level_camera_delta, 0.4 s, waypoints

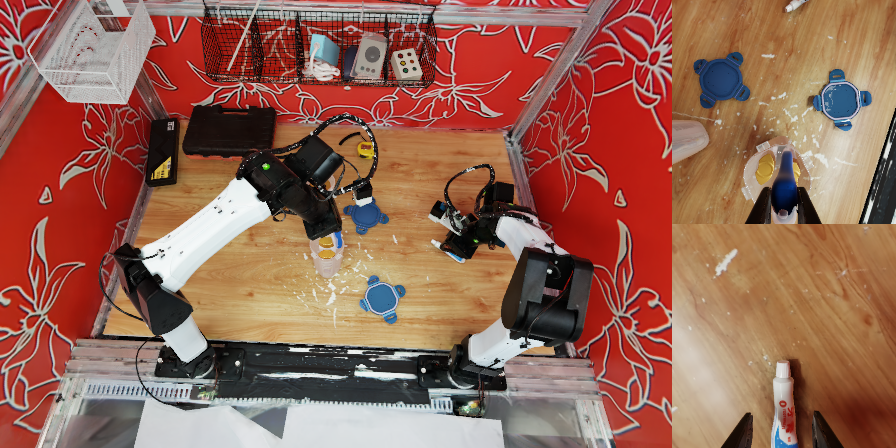R 302 860 418, -34 91 25, 59 0 81, 39. L 4 674 367, 44 89 11, 29 -2 -96, 15. Camera 908, 1 88 48, 100 -1 0

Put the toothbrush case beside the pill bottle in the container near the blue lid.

R500499500500500500499 L501509506507498503485
